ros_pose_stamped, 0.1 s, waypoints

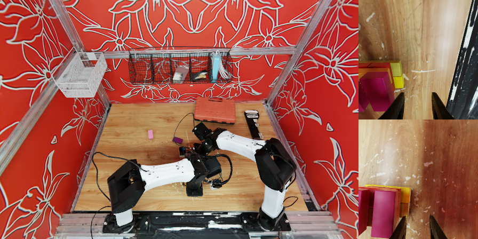R 268 -3 66, -7 44 -89, 100 9 -4, 32. L 125 3 74, 0 0 -100, -100 1 0, 35. Camera -107 53 869, 63 1 -78, -1 -100 -2
right_pose: {position: {x: 0.2677, y: -0.0035, z: 0.0664}, orientation: {x: -0.661, y: -0.714, z: -0.141, w: 0.182}}
right_gripper: {position: 0.0325}
left_pose: {position: {x: 0.1254, y: 0.0034, z: 0.0738}, orientation: {x: 0.703, y: -0.711, z: 0.000, w: 0.002}}
left_gripper: {position: 0.0346}

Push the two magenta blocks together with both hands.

right_pose: {position: {x: 0.2698, y: 0.0081, z: 0.0640}, orientation: {x: -0.651, y: -0.721, z: -0.153, w: 0.180}}
right_gripper: {position: 0.0324}
left_pose: {position: {x: 0.1268, y: 0.0055, z: 0.0686}, orientation: {x: 0.706, y: -0.708, z: -0.005, w: 0.002}}
left_gripper: {position: 0.0339}
